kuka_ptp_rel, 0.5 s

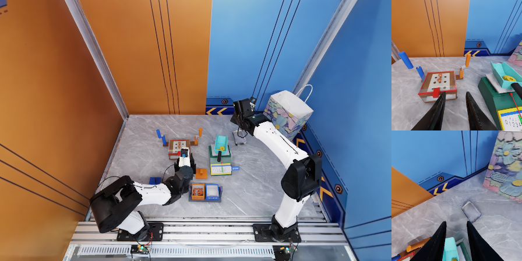R joints 23 106 98 -37 26 40, 490 -178 256, 76 -16 -63, -37 -90 -23, 35. L joints -51 85 26 45 -45 -12, 317 102 158, 98 -8 -18, -7 -100 2, 35. Camera -124 54 879, 64 1 -76, 1 -100 0

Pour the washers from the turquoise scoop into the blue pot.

R: PTP_REL {A1 0.04, A2 0.23, A3 0.34, A4 -0.50, A5 0.06, A6 0.06}
R: GRIP(35.8)
L: PTP_REL {A1 -10.88, A2 14.33, A3 30.95, A4 -36.25, A5 -0.48, A6 -13.69}
L: GRIP(43.2)
